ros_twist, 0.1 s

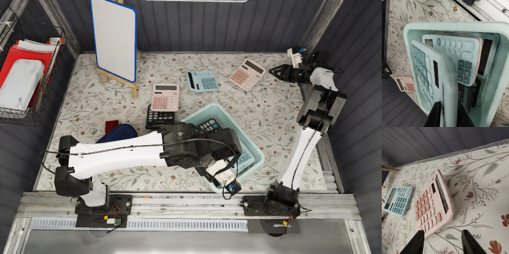R 573 -387 71, 54 71 -44, 36 -67 -64, 42. L 106 -94 228, 29 -39 -87, -49 72 -49, 16. Camera -126 -18 870, 46 1 -89, 1 -100 0

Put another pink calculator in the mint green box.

right_twist: {linear: {x: 0.063, y: 0.066, z: -0.065}, angular: {x: -0.18, y: 0.02, z: 0.03}}
right_gripper: {position: 0.042}
left_twist: {linear: {x: 0.004, y: -0.005, z: -0.143}, angular: {x: -0.03, y: 0.02, z: 0.00}}
left_gripper: {position: 0.000}
